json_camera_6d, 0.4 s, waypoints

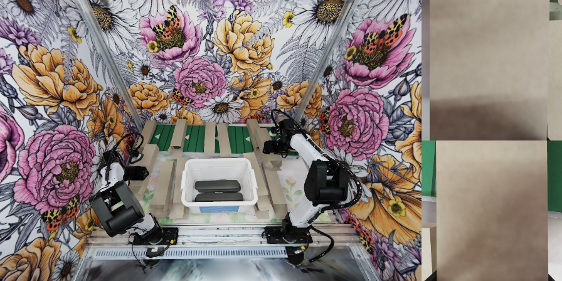R 331 60 904, -15 33 93, 99 5 14, 69. L -370 178 867, 18 24 95, 98 -4 -18, 66. Camera 853, -3 -67 -74
{"right": {"position": [0.331, 0.060, 0.904], "rotation": [0.003, -0.943, 0.331, 0.989, 0.052, 0.140], "gripper": 0.069}, "left": {"position": [-0.370, 0.178, 0.867], "rotation": [0.005, -0.971, 0.241, 0.983, -0.039, -0.179], "gripper": 0.066}}

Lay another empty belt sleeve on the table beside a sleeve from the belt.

{"right": {"position": [0.409, 0.138, 0.833], "rotation": [-0.051, -0.973, 0.224, 0.984, -0.010, 0.178], "gripper": 0.064}, "left": {"position": [-0.362, 0.254, 0.846], "rotation": [-0.059, -0.947, 0.316, 0.988, -0.101, -0.117], "gripper": 0.060}}
